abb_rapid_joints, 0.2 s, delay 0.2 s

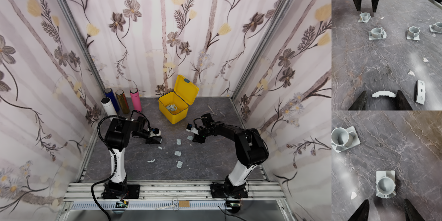R joints 15 102 58 -29 -20 -49, 329 -156 26, 16 40 -90, 92 -39 -1, 49. L joints -10 122 65 -30 62 87, 319 97 13, -15 -87 -48, -98 17 -1, 41. Camera -131 62 897, 63 -1 -77, -1 -100 1
T_ROB_R: MoveAbsJ [14.5,101.7,57.6,-29.4,-20.1,-49.1], vmax, fine, tool0;
T_ROB_R: g_MoveTo 49.1;
T_ROB_L: MoveAbsJ [-9.6,122.1,65.3,-29.8,62.3,86.8], vmax, fine, tool0;
T_ROB_L: g_MoveTo 41.1;

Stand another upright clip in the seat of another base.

T_ROB_R: MoveAbsJ [23.4,101.7,64.8,-34.4,-18.1,-42.6], vmax, fine, tool0;
T_ROB_R: g_MoveTo 49.8;
T_ROB_L: MoveAbsJ [-6.3,116.3,64.7,-37.9,61.0,87.5], vmax, fine, tool0;
T_ROB_L: g_MoveTo 41.5;
